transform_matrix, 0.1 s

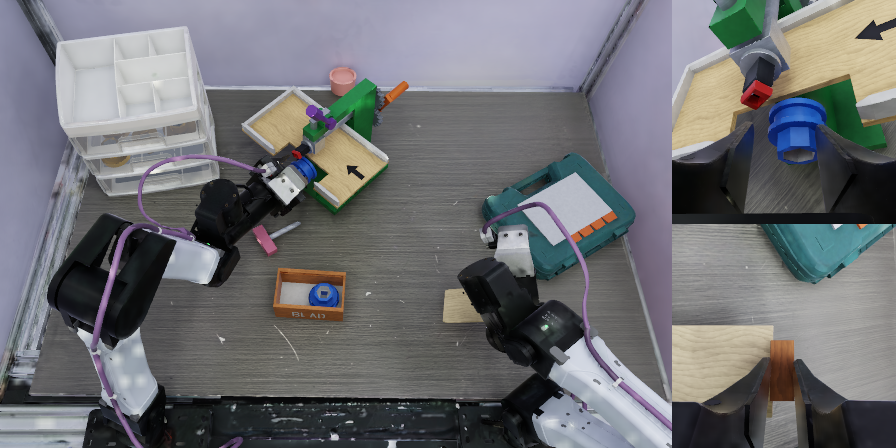R 190 -303 122, 71 -35 -62, -11 -91 39, 17. L 429 71 145, 74 -67 -3, -60 -65 -47, 46. Camera -153 4 980, 49 -1 -87, -1 -100 0
right matrix: 0.700 -0.111 0.705 0.190 0.208 -0.913 -0.350 -0.303 0.683 0.392 -0.616 0.122; gripper: 0.017
left matrix: -0.292 -0.603 0.742 0.429 -0.363 -0.648 -0.670 0.071 0.885 -0.465 -0.030 0.145; gripper: 0.046

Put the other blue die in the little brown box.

right matrix: 0.701 -0.109 0.705 0.190 0.209 -0.913 -0.350 -0.303 0.682 0.393 -0.617 0.122; gripper: 0.001
left matrix: -0.243 -0.619 0.747 0.430 -0.389 -0.643 -0.660 0.071 0.889 -0.450 -0.085 0.125; gripper: 0.044
